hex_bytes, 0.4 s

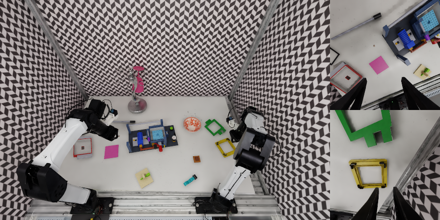R 415 814 432, 2 100 2, 94 -2 34, 32. L -298 704 410, 13 96 23, 91 -3 -41, 73. Camera 880, -1 77 63, 100 1 0

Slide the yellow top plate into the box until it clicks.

8068147FD800800800A2B7717B07E683D80175435F
